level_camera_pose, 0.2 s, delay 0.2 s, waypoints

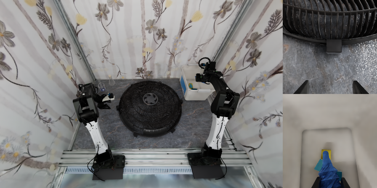R 482 708 730, 4 76 65, 100 1 -7, 26. L -279 797 524, 55 83 5, 9 -1 -100, 60. Camera 870, -1 78 62, 100 2 0
R621677433504576565600501493026 L430699381555583505509499400060

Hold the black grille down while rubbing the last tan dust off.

R623691440505573568600500493000 L430699381556583505509499400060
